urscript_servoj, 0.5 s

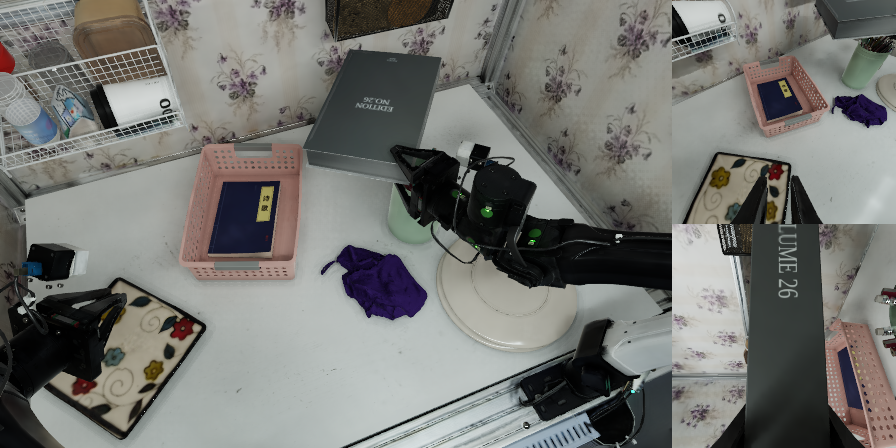R joints 35 75 39 29 19 90, 355 -100 254, 95 30 -8, -6 -7 -100, 44. L joints 37 73 72 -72 58 68, 267 337 271, 66 -56 -50, -64 -77 2, 15. Camera -50 161 779, 53 -20 -83, -36 -93 0
servoj([0.6175, 1.3040, 0.6733, 0.5042, 0.3385, 1.5686]) # right
rq_move(128) # right
servoj([0.6518, 1.2783, 1.2561, -1.2653, 1.0048, 1.1927]) # left
rq_move(212) # left

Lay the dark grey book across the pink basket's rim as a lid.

servoj([0.9933, 1.8554, 1.0945, 0.6778, 0.9333, 1.6163]) # right
rq_move(255) # right
rq_move(208) # left
